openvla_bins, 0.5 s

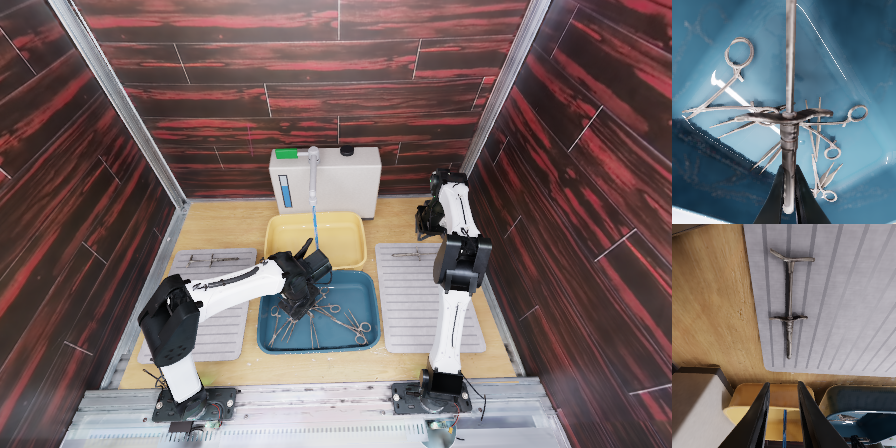R 278 35 965, -16 60 79, 1 80 -60, 27. L -93 247 844, 5 59 81, 64 -64 42, 10. Camera 894, 0 -63 -77

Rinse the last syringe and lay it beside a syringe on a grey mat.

128 128 128 128 128 128 73 128 121 119 128 127 128 0
